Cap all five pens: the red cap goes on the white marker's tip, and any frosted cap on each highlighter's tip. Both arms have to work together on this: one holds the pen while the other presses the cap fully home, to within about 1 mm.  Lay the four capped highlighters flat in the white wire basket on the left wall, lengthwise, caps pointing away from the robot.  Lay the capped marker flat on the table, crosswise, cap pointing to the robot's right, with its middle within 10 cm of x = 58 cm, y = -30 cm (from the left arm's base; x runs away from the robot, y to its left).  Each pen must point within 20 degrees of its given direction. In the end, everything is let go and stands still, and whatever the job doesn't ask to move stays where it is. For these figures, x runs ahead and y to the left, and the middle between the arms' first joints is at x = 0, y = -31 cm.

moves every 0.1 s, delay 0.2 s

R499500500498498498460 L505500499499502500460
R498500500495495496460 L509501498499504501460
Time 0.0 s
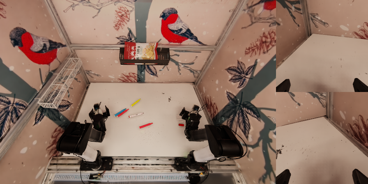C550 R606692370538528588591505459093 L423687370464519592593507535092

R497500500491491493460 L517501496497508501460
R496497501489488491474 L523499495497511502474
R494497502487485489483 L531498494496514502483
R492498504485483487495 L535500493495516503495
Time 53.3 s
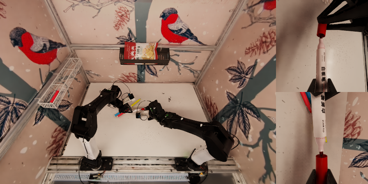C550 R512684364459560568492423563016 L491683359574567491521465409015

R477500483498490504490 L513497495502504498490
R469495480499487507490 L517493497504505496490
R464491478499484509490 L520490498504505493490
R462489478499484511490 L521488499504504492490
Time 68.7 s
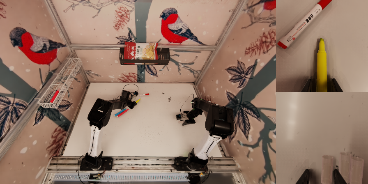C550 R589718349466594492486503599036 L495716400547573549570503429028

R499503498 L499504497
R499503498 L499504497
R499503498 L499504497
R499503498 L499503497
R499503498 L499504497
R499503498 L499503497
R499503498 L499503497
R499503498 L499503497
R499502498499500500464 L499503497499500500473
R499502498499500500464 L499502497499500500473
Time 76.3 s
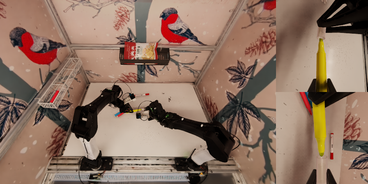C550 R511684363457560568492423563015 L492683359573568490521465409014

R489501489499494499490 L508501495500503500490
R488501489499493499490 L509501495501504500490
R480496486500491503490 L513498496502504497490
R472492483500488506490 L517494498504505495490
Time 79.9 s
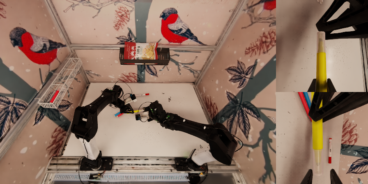C550 R510679360452557566491421561027 L492681357573567489518466408014

R542526488486498493500 L459485490502488508490
R542532487482497492500 L458490492501486509490
R545536487479497492500 L456492492499485510490
R534533485482497493500 L466499493498488509490
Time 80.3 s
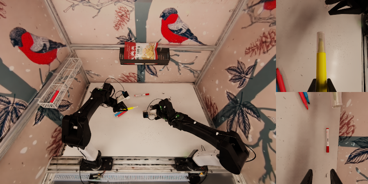C550 R523676361454558567493423563027 L481671356573568503528474408014

R531530483482496494500 L466498494498488508490
R532528483481496495500 L464496494498487508490
R540528485479496495500 L457491494499484509490
R531522487483497496500 L466495495499488508490
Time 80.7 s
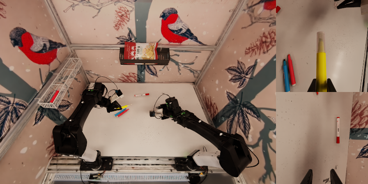C550 R534682361457569559492432573027 L471665355569571514540478411014

R527520486482495497500 L467493495499488508490
R528523484480495497500 L464490497500487508490
R537526485478496496500 L457485499501484509490
R529526485480497497500 L466488499501487508490
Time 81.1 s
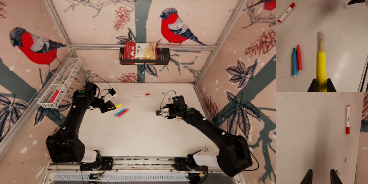C550 R545684361460575553492440579027 L463660354564573523551482416014

R526528481479495497500 L467488498501488508490
R528527480478495498500 L464489497500487508490
R536527482476496498500 L456485498501484509490
R528524481479497499500 L465489498500487508490
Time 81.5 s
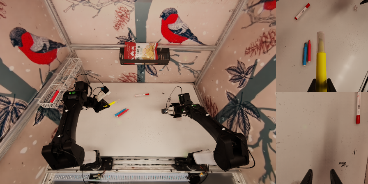C550 R557688361464583543492451587027 L452653354556575535563488423014

R525524478478496500500 L466488497500488508490
R526524476477496500500 L464488497500487507490
R533525478475497501500 L456484498501484508490
R525522478478497501500 L465490498500488507490
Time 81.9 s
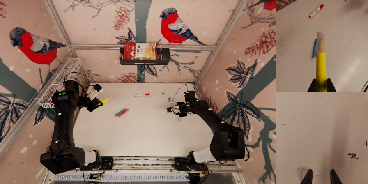C550 R567691362467588535492460592027 L444647353549576544572494430014

R522523475477496502500 L466489497500488507490
R522524474476496502500 L464488497500487507490
R530527476474498502500 L456483497502484509490
R523524474477499502500 L465489499501488507490
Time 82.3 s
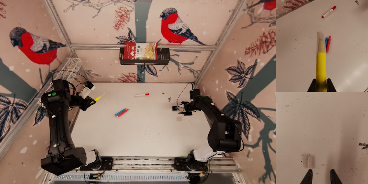C550 R579695362470592523493474596027 L433640353538576553581500442014

R511532472481497502500 L464490498500488507490
R503539472485496503500 L461489498500486507490
R501550473485497503500 L453484499501484508490
R500546473485498503500 L462493501499487506490
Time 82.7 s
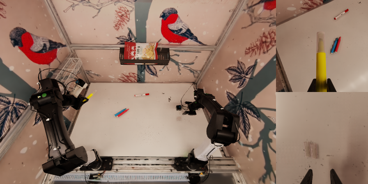C550 R588699363471594515494482598027 L423632351527574561588507453014

R499533476487498503500 L461494502498487505490
R498519478490498503500 L459493501498486504490
R497516476489499503500 L451486501500483506490
R496516474488499503500 L461492501499486505490
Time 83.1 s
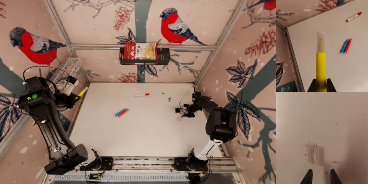C550 R588708362470595511492486599027 L415626351517572567592513462014

R496516472487499504500 L459495501498486505490
R496514475488499503500 L454496500498485505490
R497509480490499503500 L449496501498484506490
R496504487494499502500 L446501501496485507490
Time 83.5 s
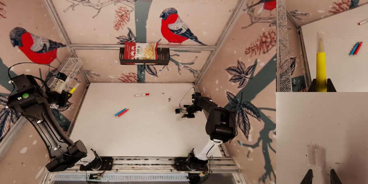C550 R588709361470595511492486599027 L406619350505570571595519474014

R497500493497500502500 L443505502494487509490
R498500497 L449508502493489508490
L447511501492489509490
L445513500491489511490
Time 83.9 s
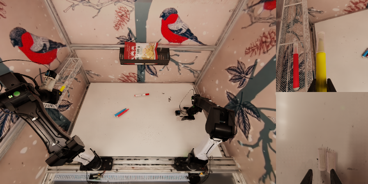C550 R588712356469595503491494599027 L394616350493569572596524487014

L450511499492490510490
L458515501488493512490
L466518502484495514490
L473519503481497514490
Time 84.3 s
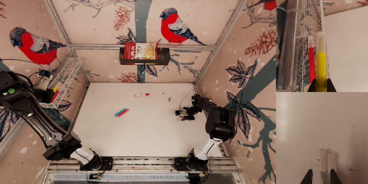C550 R587711356468595502491495599027 L382618350482573566595530494014

L479521503480498513490
L481521504483498509490
L482521504487496506490
L482520508491496502490
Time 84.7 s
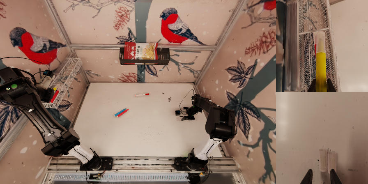C550 R587711356467594502492494599027 L379621351474578557592539489014

L483520512493495499490
L483520513495495497490
L484519512497495495490
L486516509501494492490
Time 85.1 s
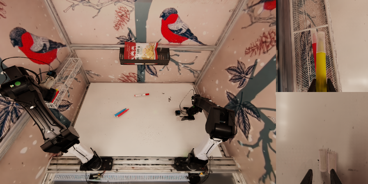C550 R587711356467594502492494599027 L378624353474581552592538487014

L488514509505494488490
L489515510508494484490
L487518510509494481490
L487517511507495484490
